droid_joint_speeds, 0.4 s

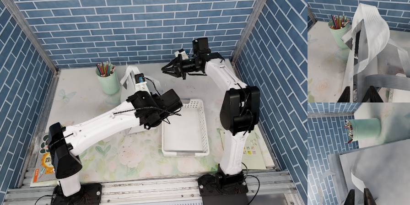R joints 8 117 103 -38 -61 45, 469 -97 244, 19 91 -38, -12 -36 -93, 12. L joints -63 109 106 -72 -56 -69, 304 19 270, 81 26 -53, 27 -96 -5, 27. Camera -113 -20 860, 55 -2 -83, -6 -100 -1

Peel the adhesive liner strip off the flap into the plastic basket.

[-0.13, -0.34, -0.26, -0.28, 0.41, -0.20, 0.91, -0.02, 0.05, 0.00, 0.10, 0.03, 0.04, 0.70]
